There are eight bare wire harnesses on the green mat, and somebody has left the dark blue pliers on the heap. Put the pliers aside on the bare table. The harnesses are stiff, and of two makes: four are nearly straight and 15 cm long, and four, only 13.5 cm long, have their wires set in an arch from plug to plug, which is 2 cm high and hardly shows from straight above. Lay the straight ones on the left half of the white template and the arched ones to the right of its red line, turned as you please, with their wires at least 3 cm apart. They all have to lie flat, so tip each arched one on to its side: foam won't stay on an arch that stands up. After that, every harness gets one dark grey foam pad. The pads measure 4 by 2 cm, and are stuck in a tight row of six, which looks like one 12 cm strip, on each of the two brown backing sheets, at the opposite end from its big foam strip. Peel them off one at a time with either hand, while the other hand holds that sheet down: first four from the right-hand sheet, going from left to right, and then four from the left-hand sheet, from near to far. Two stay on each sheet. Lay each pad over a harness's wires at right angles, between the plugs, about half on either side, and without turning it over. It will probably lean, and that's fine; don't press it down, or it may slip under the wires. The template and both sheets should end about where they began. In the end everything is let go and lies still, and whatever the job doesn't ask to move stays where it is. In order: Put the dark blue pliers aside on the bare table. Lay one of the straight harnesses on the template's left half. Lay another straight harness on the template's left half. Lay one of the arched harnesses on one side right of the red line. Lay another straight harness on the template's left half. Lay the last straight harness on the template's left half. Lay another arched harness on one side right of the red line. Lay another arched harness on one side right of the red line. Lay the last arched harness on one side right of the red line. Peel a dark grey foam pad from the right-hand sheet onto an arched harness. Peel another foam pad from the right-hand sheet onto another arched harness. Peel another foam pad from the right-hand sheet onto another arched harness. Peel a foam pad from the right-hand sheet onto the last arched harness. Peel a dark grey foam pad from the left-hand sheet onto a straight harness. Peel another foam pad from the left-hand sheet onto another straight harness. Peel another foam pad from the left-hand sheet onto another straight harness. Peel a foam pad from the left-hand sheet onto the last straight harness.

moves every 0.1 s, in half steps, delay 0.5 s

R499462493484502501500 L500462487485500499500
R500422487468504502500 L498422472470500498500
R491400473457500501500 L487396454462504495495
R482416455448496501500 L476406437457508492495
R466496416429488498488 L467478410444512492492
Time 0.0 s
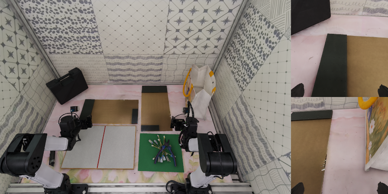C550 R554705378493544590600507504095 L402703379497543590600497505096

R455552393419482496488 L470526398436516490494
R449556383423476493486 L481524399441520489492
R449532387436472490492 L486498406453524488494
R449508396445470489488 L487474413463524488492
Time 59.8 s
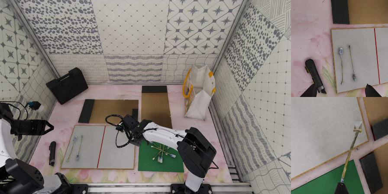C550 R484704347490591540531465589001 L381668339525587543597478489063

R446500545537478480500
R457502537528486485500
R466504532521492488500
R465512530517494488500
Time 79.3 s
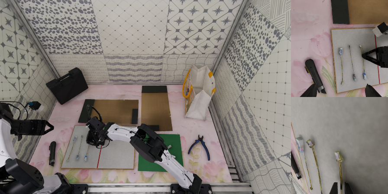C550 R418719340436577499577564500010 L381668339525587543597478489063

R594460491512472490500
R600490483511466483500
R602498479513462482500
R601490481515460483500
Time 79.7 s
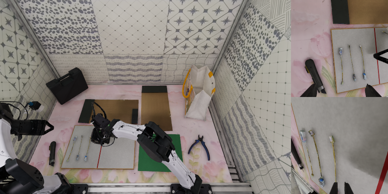C550 R429706341437578499578563500010 L381668339525587543597478489063

R600482483518458487500
R599478485519458489500
R600482483519458489500
R600486483519458489500
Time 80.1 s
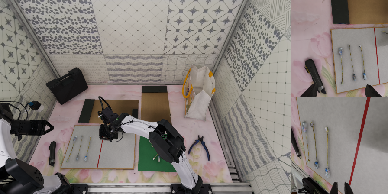C550 R442704341443582495581557512010 L381668339525587543597478489063

R598488482519458489500
R598488482521460490500
R600488483521460490500
R601490485523460489500
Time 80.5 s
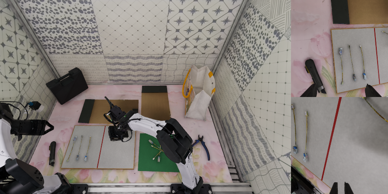C550 R457703339450586491581550530010 L381668339525587543597478489063

R602490488525460490500
R604494489525462490500
R602494488525462490500
R602496488525462490500
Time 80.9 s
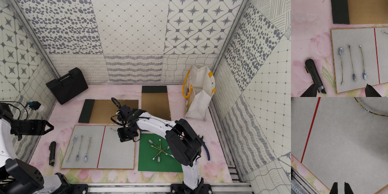C550 R471703337456589489577544547010 L381668339525587543597478489063

R600496487524460492500
R601498485524462492500
R601498485524462492505
R599498485523460494505
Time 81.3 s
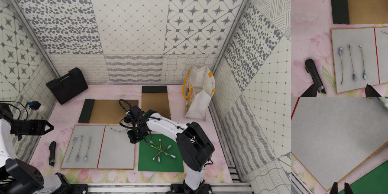C550 R485702336461591491569536563010 L381668339525587543597478489063

R599498485523460494500
R597502484522460495500
R597504479522460495500
R594504477520460496500
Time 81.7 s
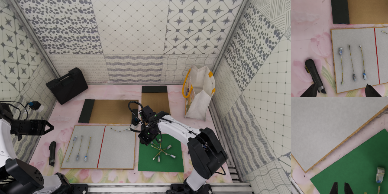C550 R500702336464593495559527576011 L381668339525587543597478489063

R582510474513462497500
R570516472506464496500
R542516469501472498500
R526522466494476499500
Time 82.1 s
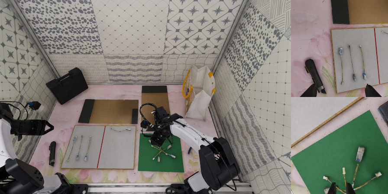C550 R514702335465594501547517587014 L381668339525587543597478489063

R519524467488482501500
R515524470486486502500
R512528468482492500500
R505526467482494500500
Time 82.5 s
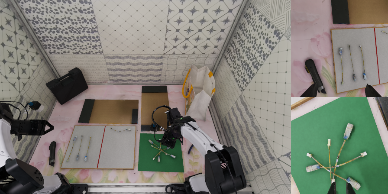C550 R527704335467594502536511593014 L381668339525587543597478489063

R503524466482494500500
R503524468482496500500
R503522468481498502500
R503522468479498501500
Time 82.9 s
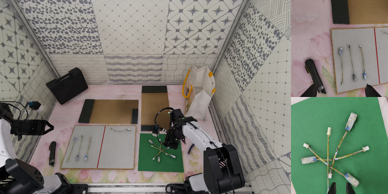C550 R529707334467595498530512594014 L381668339525587543597478489063

R503518468482498500500
R503512470486498502500
R502504474490498502500
R502502474490498502500
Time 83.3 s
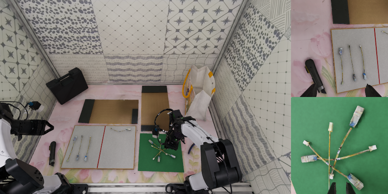C550 R529710333469595493529517594014 L381668339525587543597478489063

R502502474490498502500
R502502474490498502500
R501502476492498503500
R500502482493500501500
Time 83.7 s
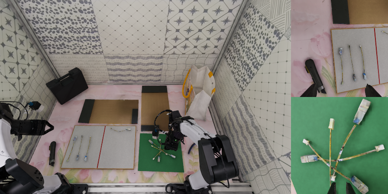C550 R529712332469595489529520593014 L381668339525587543597478489063

R500500491
hold
hold
hold
hold
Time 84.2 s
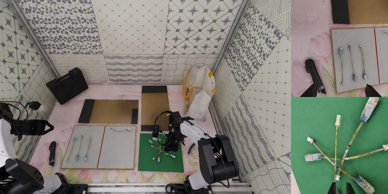C550 R529713329469594486529524593014 L381668339525587543597478489063

R501506498496500498500
R503514495492500498500
R503522490487502498500
R504526487484502496500
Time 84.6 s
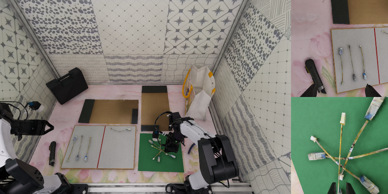C550 R529713329469594485529525593014 L381668339525587543597478489063

R503528486484502496500
R503528486484502496500
R503520490488502496500
R501512494494502499500
R501506498496502498486
R501504498498502499486
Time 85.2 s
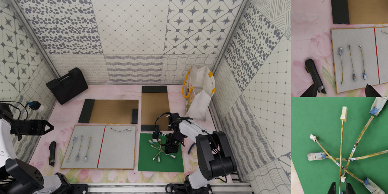C550 R530716327470593479529530591014 L381668339525587543597478489063

R501504498
R501504498
R501504498
R500504500
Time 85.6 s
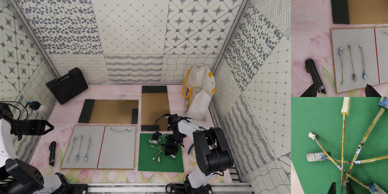C550 R530718326471592475529534589003 L381668339525587543597478489063

R499484502511500501500
R500462504524500505500
R500442504537500507500
R497428510547498510500
R497426510547500510500
R500430504544500511500
R499454502530500506500
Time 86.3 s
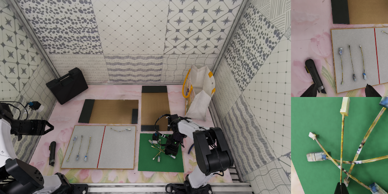C550 R530717325470592476530532590001 L381668339525587543597478489063

R500476500516500504500
R499494502
hold
R498496504
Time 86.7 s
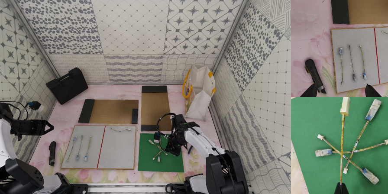C550 R530706326465594500529510595001 L381668339525587543597478489063

R498496504
R498496504
R498496504
R500496504
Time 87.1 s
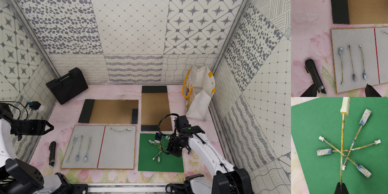C550 R530703326463593506529506596001 L381668339525587543597478489063

R501496503
R501496503
R499498502
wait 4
R470500503496508498500
R441502502490518497500
R418502504487526496500
R415502514486536493500
R414498524487544494500
R415496527489548495500
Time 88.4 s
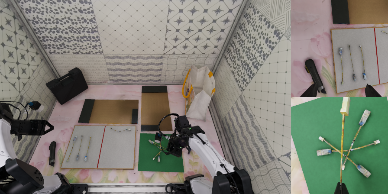C550 R529703326463593506530505595001 L381668339525587543597478489063

R413498526489548495500
R412498523489548495500
R410498524490546497500
R408498524489546499500
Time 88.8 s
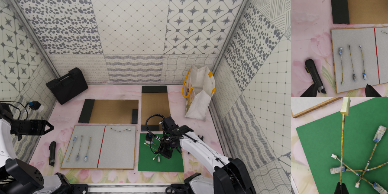C550 R515704323465594500537514592001 L381668339525587543597478489063

R406500523489546499500
R405500520489546499500
R403500519490544502500
R404500517490544502500
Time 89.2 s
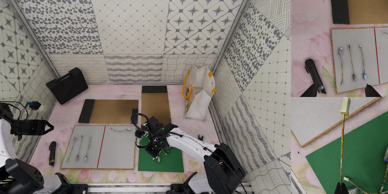C550 R501704324468595498553520582001 L381668339525587543597478489063

R403502519489544504500
R403502516489542504500
R403504516488542505500
R402504514490542506500
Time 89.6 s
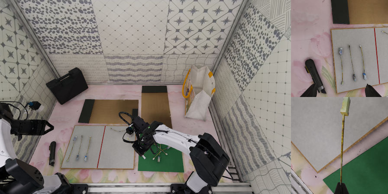C550 R487704324468595496568526569001 L381668339525587543597478489063

R400504513489542508500
R398504512489542508500
R395504513491542509500
R395504513490542511500
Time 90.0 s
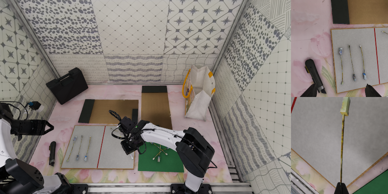C550 R475705325466594495577531555001 L381668339525587543597478489063

R396504511490542511500
R397506514492542512500
R397510514492542512500
R400514513493540510500
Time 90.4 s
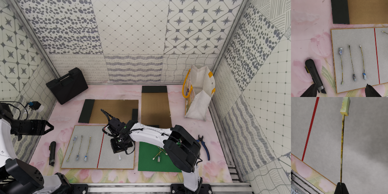C550 R458705326461592495586538535001 L381668339525587543597478489063

R426514515496532507500
R440524517499524502500
R453532519501520498500
R453538519504516497500
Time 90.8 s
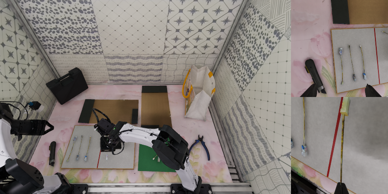C550 R443705326456589496588545516001 L381668339525587543597478489063

R467538513504512496500
R478536509504508496500
R481530511504506496500
R480528513506504496500
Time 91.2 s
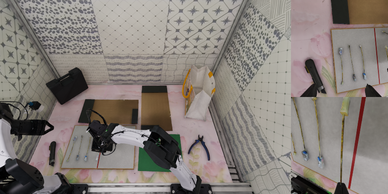C550 R433707326453588497588548502001 L381668339525587543597478489063

R482530513507502495500
R487530509507502495500
R491530509505502494500
R494532508505502494500
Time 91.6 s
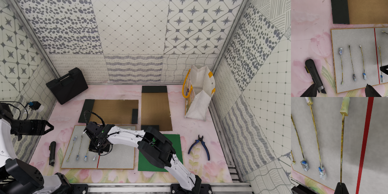C550 R431711327454589497589546498001 L381668339525587543597478489063

R492532507505502494500
R494528508507502495500
R492522507507502495500
R491516509507502495500
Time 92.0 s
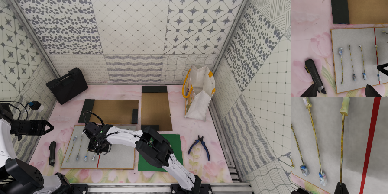C550 R429714327455589497589545498001 L381668339525587543597478489063

R491516509506502496500
R494518508507502495500
R497520505507502495500
R497516505506502496500
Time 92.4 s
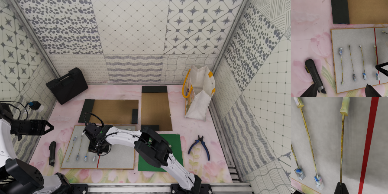C550 R429716327456590496590544497001 L381668339525587543597478489063

R496508503
R496502503
R496498504
R496498503
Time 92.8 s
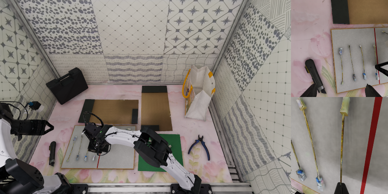C550 R429717328457590498590543497001 L381668339525587543597478489063

R495498502
R496498500
hold
hold
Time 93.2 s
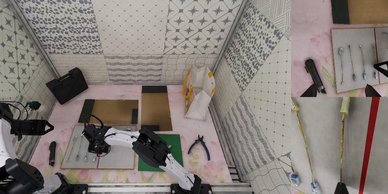C550 R429718328458591500591542498001 L381668339525587543597478489063

hold
hold
hold
R501500498498498499514
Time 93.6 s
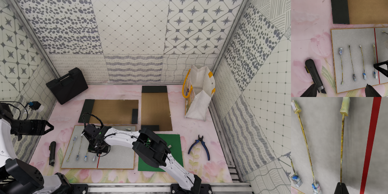C550 R429718328457591500590543498001 L381668339525587543597478489063

R501500498498498499510
R501500498498500499506
R504502497
R504502497
R504502497
R504502497
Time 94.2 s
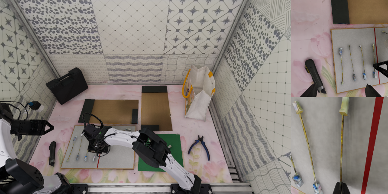C550 R428718329457590500590543498012 L381668339525587543597478489063

R514490498
R525478499
R543446499
R560414501
R579390503502490501500
R586384507503480504500
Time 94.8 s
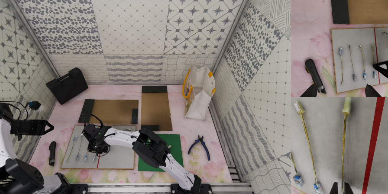C550 R428718328457590500590543498010 L381668339525587543597478489063

R592416508504464502500
R593454502502452496500
R589484493501442494500
R584494488501438494500
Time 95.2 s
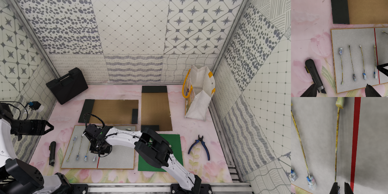C550 R434712326460592498592540498010 L381668339525587543597478489063

R580488486502436496500
R578480487502434501500
R578474487503434504500
R578476487503434504500
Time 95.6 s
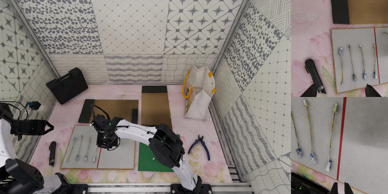C550 R446703329461592492591540513010 L381668339525587543597478489063

R580478486504434502505
R579480485504434502505
R581482485502434501500
R582480483502434501500
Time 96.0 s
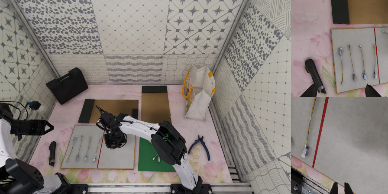C550 R456705329468593481585537538010 L381668339525587543597478489063

R584480484501434503500
R586480485502434501500
R585480486504434502500
R586482489504434502500
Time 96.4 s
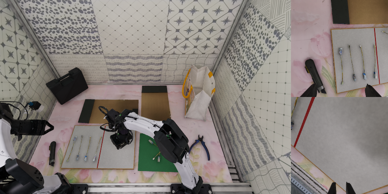C550 R466705329476594474570535562014 L381668339525587543597478489063

R589484488504434500505
R589484491504436500505
R589484491504436500500
R589484491504436500500
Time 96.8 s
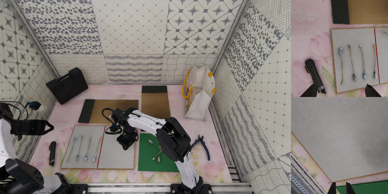C550 R476705328484594468549535580014 L381668339525587543597478489063

R589484491504436500500
R590486489504434500500
R590486489504434500500
R589488491504434500500
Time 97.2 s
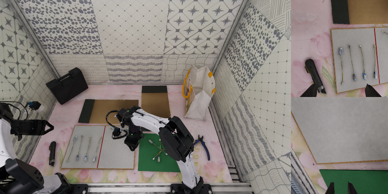C550 R486706328494594467523533591018 L381668339525587543597478489063

R589490491503436499500
R585492491501438498500
R567492491501452498500
R553500488496464496505
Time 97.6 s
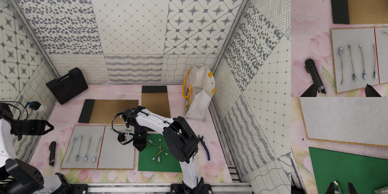C550 R496706328503595469495531595018 L381668339525587543597478489063

R544506488492474494505
R540510486490480493500
R538514486490484493500
R537514485488486492500
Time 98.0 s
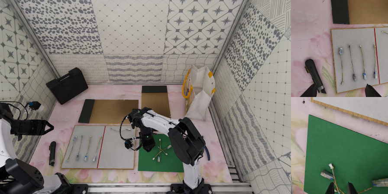C550 R506707328511596473470530591018 L381668339525587543597478489063

R533518483487490489500
R530518484487494489500
R529518483487496489500
R527516482487498491500
